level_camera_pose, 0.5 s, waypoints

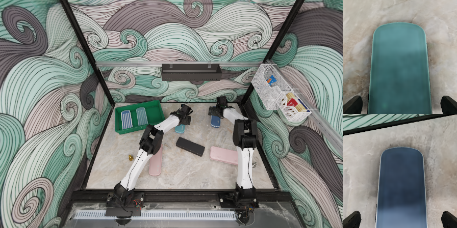R 360 841 721, 14 79 60, 97 1 -23, 93. L 74 863 671, 9 79 60, 99 1 -17, 93. Camera 895, 0 76 65, 100 1 0
R590710430514579560597501477093 L518716418509579560599501483093

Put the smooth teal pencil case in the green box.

R590710430514579560597501477094 L518719417510579561599501483094
